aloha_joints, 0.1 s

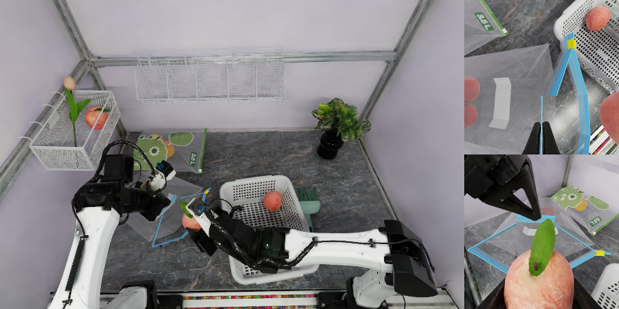R joints 78 92 68 -4 24 9, 173 147 234, 58 69 -43, 78 -62 4, 62. L joints 3 62 66 -69 24 35, 236 245 231, 40 -40 -82, -63 -77 7, 1. Camera -125 53 875, 64 -1 -77, -2 -100 -1
[0.048, 1.081, 1.156, -1.203, 0.415, 0.614, 0.01, 1.355, 1.613, 1.186, -0.063, 0.416, 0.160, 0.69]

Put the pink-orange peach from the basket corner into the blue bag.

[0.048, 1.081, 1.156, -1.203, 0.415, 0.614, 0.00, 1.311, 1.753, 1.200, 0.316, 0.387, 0.082, 0.49]
